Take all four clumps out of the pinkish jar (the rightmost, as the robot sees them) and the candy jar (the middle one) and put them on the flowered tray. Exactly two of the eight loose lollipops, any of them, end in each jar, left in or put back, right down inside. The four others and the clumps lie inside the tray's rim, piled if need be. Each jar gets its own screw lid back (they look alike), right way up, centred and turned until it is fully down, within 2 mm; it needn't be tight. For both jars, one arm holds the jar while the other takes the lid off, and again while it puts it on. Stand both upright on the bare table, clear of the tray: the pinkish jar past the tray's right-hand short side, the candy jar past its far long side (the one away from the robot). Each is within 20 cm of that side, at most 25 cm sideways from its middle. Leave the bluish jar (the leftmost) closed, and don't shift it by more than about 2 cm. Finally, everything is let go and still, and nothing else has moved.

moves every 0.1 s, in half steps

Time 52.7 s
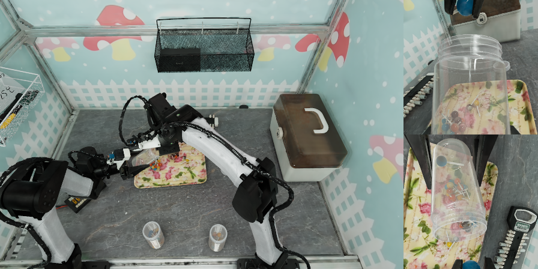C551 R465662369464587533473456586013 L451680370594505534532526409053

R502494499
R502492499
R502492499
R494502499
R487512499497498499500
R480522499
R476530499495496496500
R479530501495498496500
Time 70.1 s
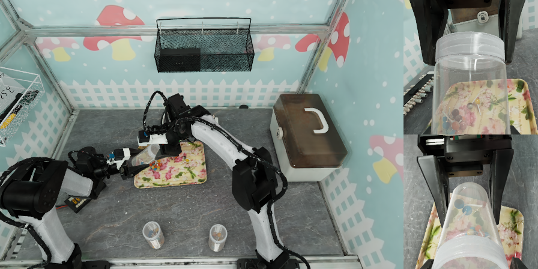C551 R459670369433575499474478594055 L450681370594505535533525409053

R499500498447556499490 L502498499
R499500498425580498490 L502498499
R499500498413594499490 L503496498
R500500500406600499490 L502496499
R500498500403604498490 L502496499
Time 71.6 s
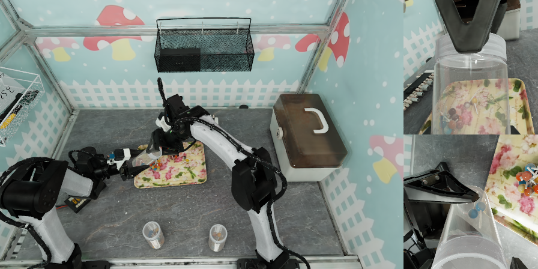C551 R459670368434575497571564528055 L450681369594506534532523408053

R504496507493512500490 L499492503
R504496507493512500490 L499492503506500501490
R504496507493512500490 L499492503506500501490
R504496507493512500490 L499492503
R505496508493512500490 L499492503
R505496508493512500490 L499494503
R504496507493512500490 L499494503
R504496507493510500534 L499494503
R504496507493510500534 L501494502
R505496508497506499522
R509488511 L489516502484496498490
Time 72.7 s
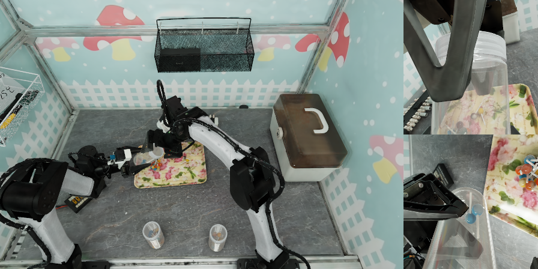C551 R458672368434575496574565518088 L452677369595503532529535411053

R511484510508496502500 L488526500479496497490
R510486508510494501500 L488526500480496499490
R508488505510494501500 L491524501480496499490
R507490503511498502500 L494524499483498499490
R506492501514504503500 L498522497486500500490
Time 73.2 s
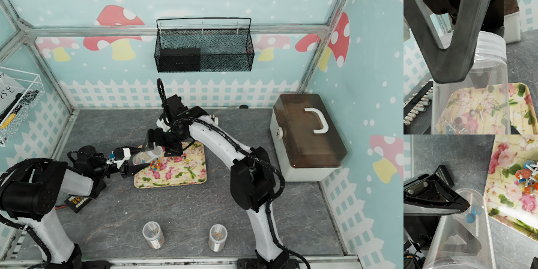C551 R458672369434575497573565520088 L451678370594504533531530410053

R503494501520514506500 L499518498490500499490
R498488501530522509500 L499512498
R494478509539532515500 L499504498
R484470513545536518500
R483468521548538519500
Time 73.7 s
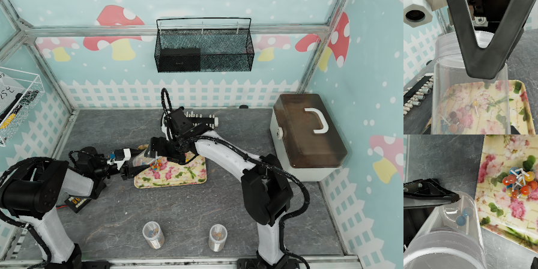C551 R460675366434573517575563521088 L451680369594505533531526408053

R481468529549540521500
R484468530549542521500
R487468528549544523500
R489462526550544525500
R491458527550544525500
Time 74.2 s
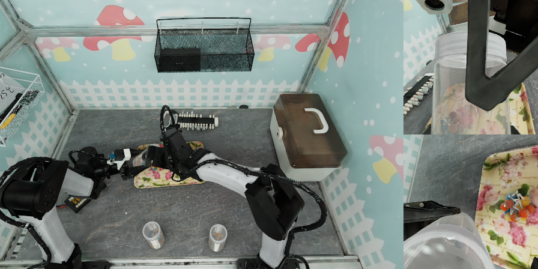C551 R458677367437561547576561522088 L451680369594505533531526408053

R492452529551544527500
R496452527551544527500
R501452523551544527500
R502454522548544526500
R505460518540538524500
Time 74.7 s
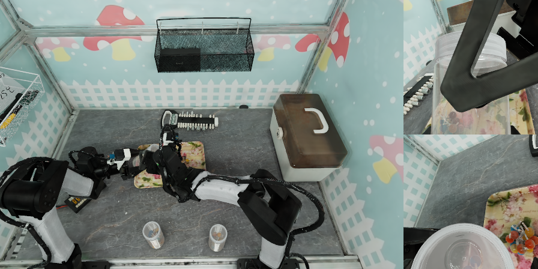C551 R456673369445539574575561524088 L451680369594505533531526408053

R506472517529530519500
R509486513519522514500
R510494508511514510500
R507500503506508506500
R505506497502506503500
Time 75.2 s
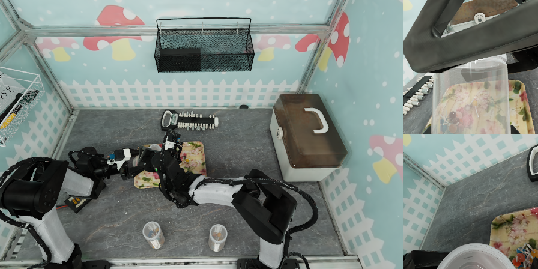C551 R457670371451528582574564523088 L451680369594505533531526408053

R504510495
R502510496
R501510497
R500504500
hold
